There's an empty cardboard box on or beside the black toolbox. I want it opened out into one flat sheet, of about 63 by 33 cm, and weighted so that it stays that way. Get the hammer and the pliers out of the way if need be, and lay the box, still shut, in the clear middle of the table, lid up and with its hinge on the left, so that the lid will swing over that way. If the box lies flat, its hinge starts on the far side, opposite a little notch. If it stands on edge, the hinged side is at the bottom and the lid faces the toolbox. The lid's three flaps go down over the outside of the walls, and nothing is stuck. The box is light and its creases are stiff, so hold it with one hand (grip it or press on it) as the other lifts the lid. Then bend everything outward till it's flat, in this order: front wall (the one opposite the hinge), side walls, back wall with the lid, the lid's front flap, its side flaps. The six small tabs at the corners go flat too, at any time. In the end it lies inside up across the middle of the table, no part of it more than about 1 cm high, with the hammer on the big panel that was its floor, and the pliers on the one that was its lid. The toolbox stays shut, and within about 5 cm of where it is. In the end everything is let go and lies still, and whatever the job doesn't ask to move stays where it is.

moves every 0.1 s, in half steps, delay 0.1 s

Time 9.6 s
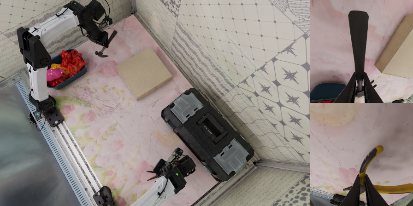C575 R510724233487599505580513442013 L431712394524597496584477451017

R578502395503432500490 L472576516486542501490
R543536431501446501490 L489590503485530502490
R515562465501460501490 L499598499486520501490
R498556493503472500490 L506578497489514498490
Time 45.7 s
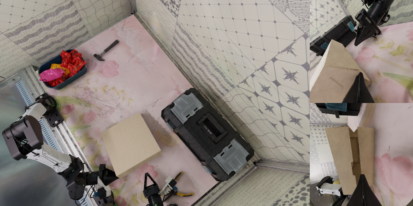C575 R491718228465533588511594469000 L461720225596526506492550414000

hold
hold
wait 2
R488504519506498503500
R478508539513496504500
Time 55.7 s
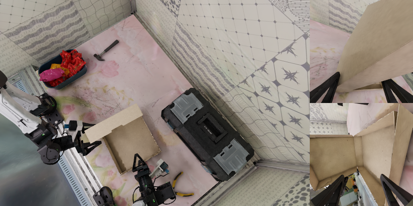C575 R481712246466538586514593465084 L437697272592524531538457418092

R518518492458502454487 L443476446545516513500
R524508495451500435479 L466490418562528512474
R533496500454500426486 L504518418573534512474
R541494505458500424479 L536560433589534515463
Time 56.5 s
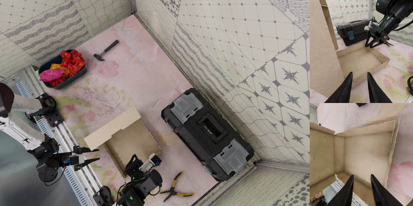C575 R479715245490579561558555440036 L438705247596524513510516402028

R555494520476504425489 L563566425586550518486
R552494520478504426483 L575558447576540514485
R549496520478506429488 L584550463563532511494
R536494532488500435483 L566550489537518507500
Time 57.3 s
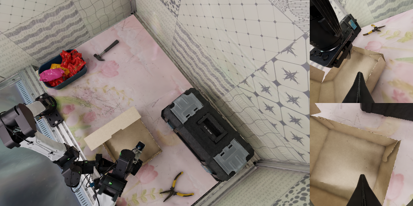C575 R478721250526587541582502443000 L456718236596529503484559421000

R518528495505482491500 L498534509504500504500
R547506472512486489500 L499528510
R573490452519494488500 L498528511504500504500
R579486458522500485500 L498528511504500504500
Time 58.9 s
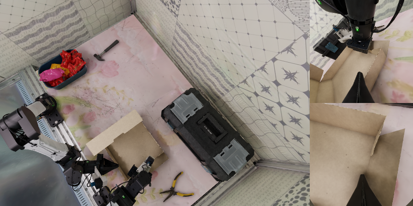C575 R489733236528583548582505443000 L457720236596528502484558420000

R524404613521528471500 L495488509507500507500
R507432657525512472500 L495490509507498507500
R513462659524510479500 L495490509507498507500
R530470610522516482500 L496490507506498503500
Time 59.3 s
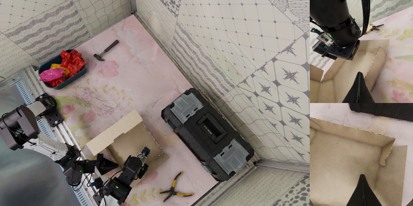C575 R486727246533583546581500441000 L457720236595530501483559421000

R538462572523516483500 L496490507
R536450546525514485500 L496490507
R533452541523510486500 L496490507
R529454540522508488500 L497490506
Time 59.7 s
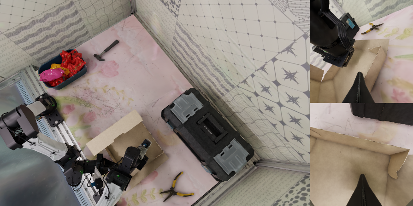C575 R487729255537582544579498438000 L457720236595531502482560422000

R527456538519506488500 L499490504
R523460534518506489500 L500490503
R515472525512504492500 L500490503
R508486512507502495500 L501490501
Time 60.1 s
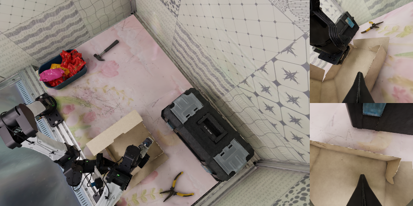C575 R490725259542577548577499436000 L456720237595532502481561423000

R502496504 L501490501
L501490499
L501490499
L503492497
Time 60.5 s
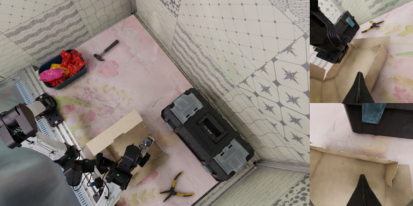C575 R490724260544575550576499435000 L456720237595532503481562424000

L503492497
L503492497
L503492497
L503492497
L503492497
L503494497
R478518467484470512500 L503500500497480497500
R458534433466442523500 L504506501496462496500
R473524419466440523500 L505514494496468499500
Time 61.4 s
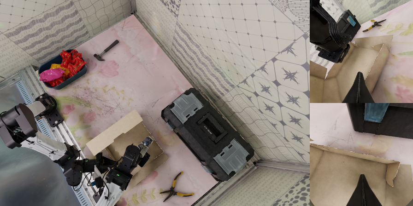C575 R490724259540577550579499439000 L456720239594532508486563423000

R486514420471448520500 L503524484496484499500
R499504435486462512500 L498526485494496500500
R510498441496472504500 L498526482
R523502445503482500500 L498526482
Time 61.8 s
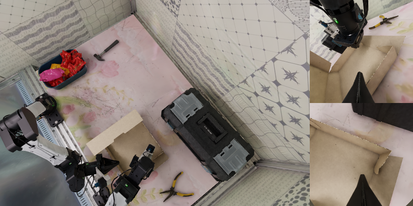C575 R492726247527585546588498452000 L457719240594530519496562422000

R531510445504486498500 L498526482497504503500
R528530445501492501500 L498526482499504504500
R526540453500494503500 L498526482499504504500
R514546470502494504500 L499524483497506506500
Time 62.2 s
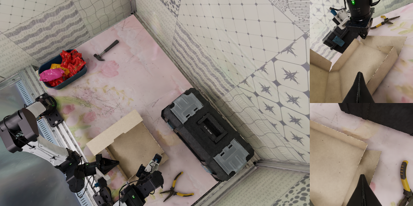C575 R500725238529583547588496452000 L457719240594529520498562422000

R503548481502494504500 L499524483497508506500
R496546486 L499524483498510509500
R492544490 L499524483499510507500
R485548487499496507500 L499524483498510509500
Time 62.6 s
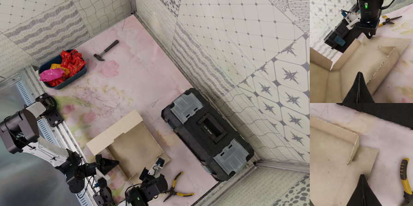C575 R504731234529583547588496452000 L457719240594528522500562422000

R478552483498496509500 L498524482499510507500
R456556471493498520500 L499524483499510507500
R434560460485500532500 L499524483499510507500
R457510472489512525500 L499524483499510507500
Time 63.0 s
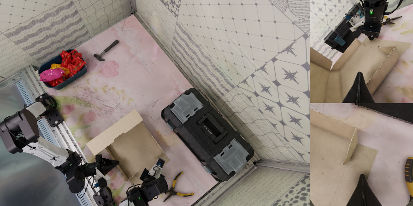C575 R504734233530583548588496452000 L457719240594527522501562421000

R482462487492522517500 L499524483499510507500
R481426548513524501500 L499524483498510509500
R485400615533520481500 L499524483499510510500
R490420663547522475500 L499524483500510508500
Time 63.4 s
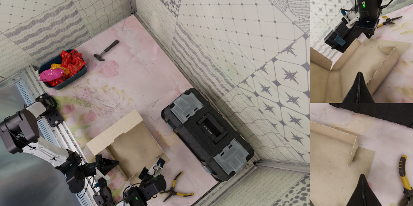C575 R502727237532582548585497448000 L457719240594527522501562421000

R517442682552530475500 L498524482500510508500
R557482651546538479500 L499524483499510507500
R583506620539542481500 L499524483499510507500
R585514576528532487500 L499524483499510507500
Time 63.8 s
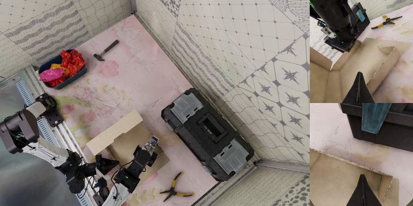C575 R499724263541570558583498444000 L457719240593527523501562421000

R574516556517520491500 L498524485500512508500
R551510533514510494500 L498524485499512510500
R532514518511506494500 L498524485499512510500
R516518503510506495500 L496524483500512508500
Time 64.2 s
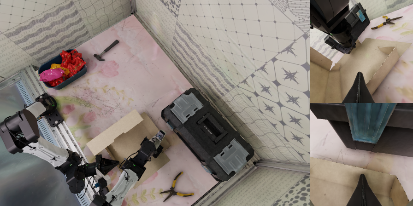C575 R507730271548566558577499436000 L457719240594527523501562421000

R506524497508504497500 L496524483500512508500
R499540486503504500500 L498524485500510508500
R495554479497504503500 L498524485500510508500
R484572464485502511500 L498524485500510508500
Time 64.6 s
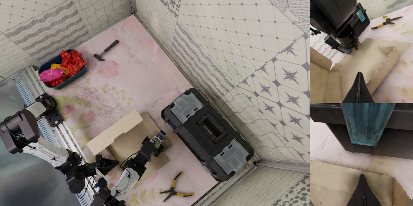C575 R509731272551561560577500436000 L457719240594527523501562421000

R473588449473502518500 L498522485500510508500
R472534456477494517500 L498522485499510507500
R474484466482488514500 L498522485499510507500
R496462445489486509500 L498522485499510507500
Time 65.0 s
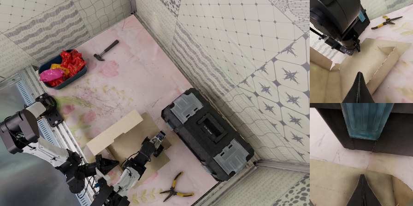C575 R508734272551562560577500436000 L457719240594527523501562421000

R523446432499486501500 L498524485500510508500
R552470415503492497500 L498524485500510508500
R557502406499496499500 L498522485500510508500
R543532423496496502500 L498522485500510508500
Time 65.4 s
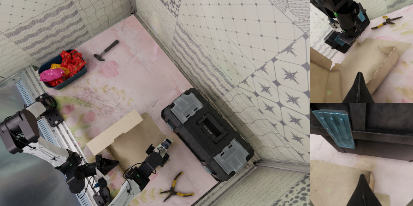C575 R516724260551561560576499435000 L457719240594527523501562421000

R532536440497498500500 L498522485499510507500
R515542465 L498522485499510507500
R505546480499494501500 L498522485499510507500
R495548488499494501500 L498524485500510508500
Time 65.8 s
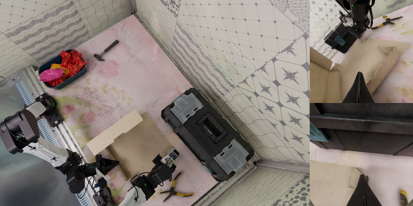C575 R523727251554562557574499433000 L457719240594527523501562421000

R491546486499496504500 L498524485500510508500
R487540488 L498524485500510508500
R485536487 L498522485500510508500
R485532487 L478518494511516545500
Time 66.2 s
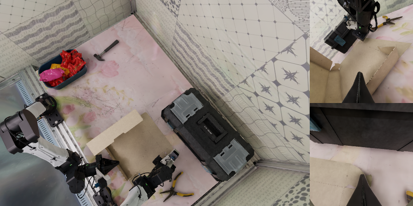C575 R522733249552563557574499433000 L457719240594527523501562421000

R485532487499496504500 L458512502524520581500
R459562468483494519500 L455510505528524598500
R434594448468492536500 L453506514528524598500
R431546448447490552500 L456496525527520589500
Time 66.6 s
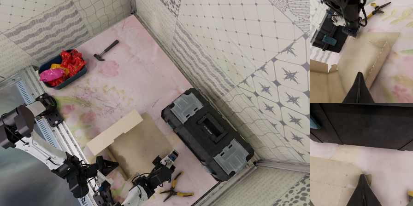C575 R522734249553562558575498434000 L456721237583552518475565428000

R431494448431490567500 L459488530526516582500
R380482460419486575540 L464480534525514577500
R337476474414482571540 L472476531526514572500
R317470527429468555540 L512462511517512550500
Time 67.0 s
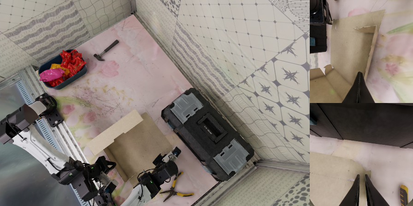C575 R519730250538581545578498437026 L452722238556581518444553437000

R325472557443462540540 L548446492506508529500
R385492523459478528534 L545448492501506511500
R443512486470496519515 L526454502
R479532454475508515500 L505464512506504497500
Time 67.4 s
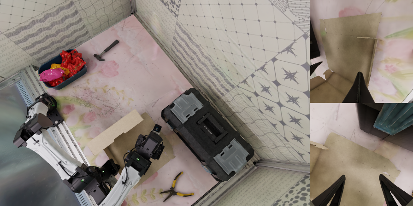C575 R497720265518592536590499457079 L458720235541590518434543439000

R488530457481508512500 L507464507504504493500
R493524469486506509500 L517462502501502487500
R493522475489504509500 L520460502499502486500
R493518481492504506500 L521460500499502486500
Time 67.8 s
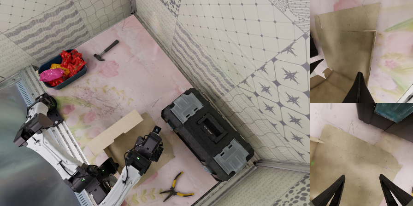C575 R495722261515595528589499454080 L456720237536591520431541441000

R495512488493502505500 L520462499499500486500
R495506493 L517464496498500487500
R496506496 L511472499498498490500
L506478500497500494500
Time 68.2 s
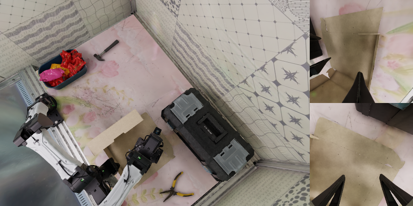C575 R494724259513596524588500453080 L458718237540590521432544442000

L503482500
L501488499
hold
L499504499
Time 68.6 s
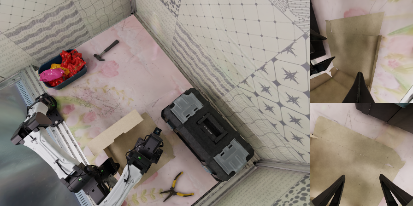C575 R494724259513596524588500453080 L459715237542589520433545441000

L499506499
L499506499
L497506500
L497506500
L497506500
L497506500
L497506500
L497506500
R509516511506500497500 L507518498496498499500
R518532519510500495500 L517530496490496493500
R514546515507500495500 L519542503488494495500
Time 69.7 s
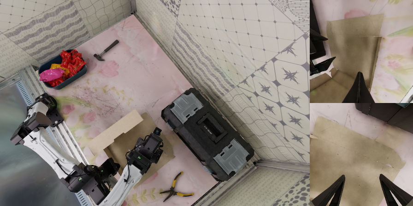C575 R495726259514596525588500453080 L459716237542589519433545441000

R509546511 L520542507487492496500
R506534508504498498500 L520530507486490495500
R508524510 L513528506483488495500
R508522510 L497520506481482497500
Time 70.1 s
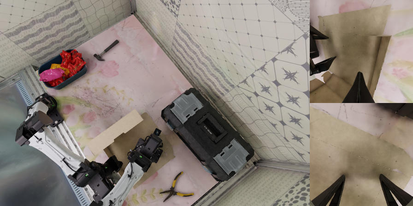C575 R495733259514596525588500453080 L460724239542589518434543438000

R503524506503498500500 L487510502480478495500
R500524500 L463498475480480495500
R499528499499498501500 L442496451481484494500
R499528499 L439506442486492495500
